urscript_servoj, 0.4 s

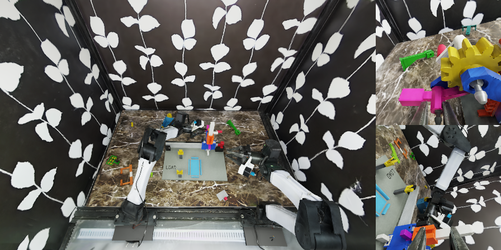R joints 0 65 25 19 -79 -91, 239 -141 227, 20 98 -6, 32 -1 95, 25. L joints -22 141 98 8 62 43, 472 -49 93, 3 -97 -25, -98 2 -20, 17. Camera -124 59 883, 63 0 -77, 1 -100 1
servoj([0.0022, 1.1313, 0.4435, 0.3349, -1.3753, -1.5933]) # right
rq_move(186) # right
servoj([-0.3915, 2.4548, 1.7128, 0.1396, 1.0808, 0.7553]) # left
rq_move(209) # left

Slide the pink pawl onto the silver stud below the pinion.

rq_move(187) # right
servoj([-0.4002, 2.4554, 1.7199, 0.1375, 1.0781, 0.7516]) # left
rq_move(255) # left
